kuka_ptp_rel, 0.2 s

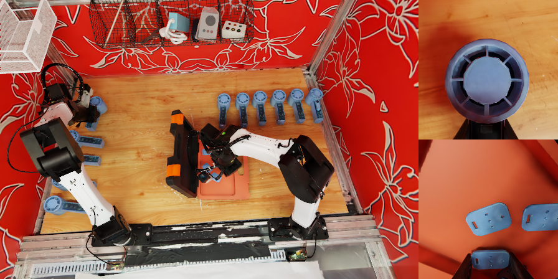R joints 48 107 71 -54 -1 -79, 223 -62 30, -1 -1 -100, 81 59 -1, 39. L joints 25 123 89 -30 16 28, 479 478 42, 52 -7 -85, -11 -99 1, 29. Camera -103 5 888, 47 -1 -88, -3 -100 0

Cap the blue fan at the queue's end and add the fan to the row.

R: PTP_REL {A1 -0.88, A2 -4.38, A3 -1.58, A4 3.05, A5 -1.49, A6 5.50}
R: GRIP(32.0)
L: PTP_REL {A1 -0.29, A2 -3.68, A3 -1.27, A4 0.19, A5 -0.54, A6 -4.43}
L: GRIP(0.0)
